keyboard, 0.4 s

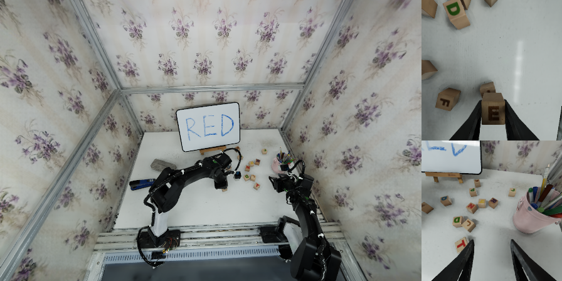R 360 794 419, -27 51 82, 95 1 30, 53. L 76 843 390, 35 94 0, 8 -4 -100, 29. Camera 910, 0 76 66, 100 0 0

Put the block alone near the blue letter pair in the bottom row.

R> x1 L> a35 f1 s28 e1 x29
